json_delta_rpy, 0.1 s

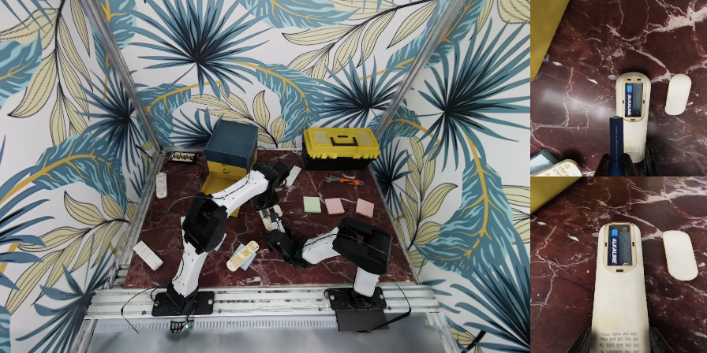R 262 -15 15, 75 25 -61, 33 -95 2, 43. L 325 30 108, 10 2 -99, 33 -94 1, 9. Camera -113 76 901, 60 -6 -80, -3 -100 5

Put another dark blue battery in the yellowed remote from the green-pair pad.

{"right": {"grip": 0.00}, "left": {"position": {"x": -0.3, "y": -1.3, "z": -17.6}, "rotation": {"roll": 0.8, "pitch": 0.3, "yaw": -0.3}, "grip": 0.03}}
